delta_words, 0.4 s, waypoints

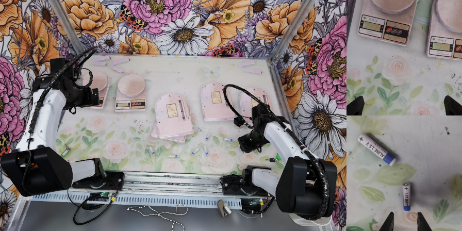R 311 799 312, -3 100 6, 92 1 40, 27. L -356 648 448, -7 91 40, 99 0 16, 93. Camera 842, 0 86 51, 100 0 0

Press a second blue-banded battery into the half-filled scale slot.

R left 2 down 2 away 6 tipaway 1 open 1 L left 1 tipaway 1 open 1
